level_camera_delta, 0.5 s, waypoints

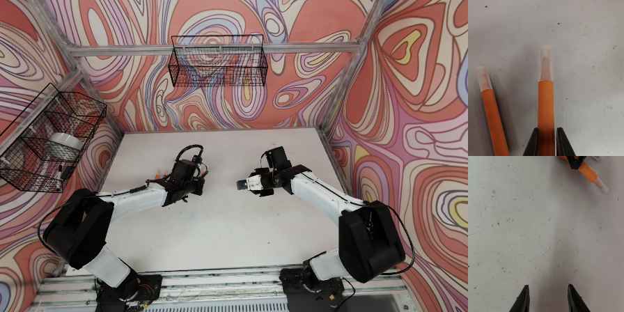R 57 676 402, -57 76 30, -17 -46 87, 36. L -153 728 451, 23 74 63, 95 -3 -31, 14. Camera 792, -1 78 63, 100 1 0

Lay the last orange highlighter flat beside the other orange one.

R505495495496502500501 L475534522498460504486
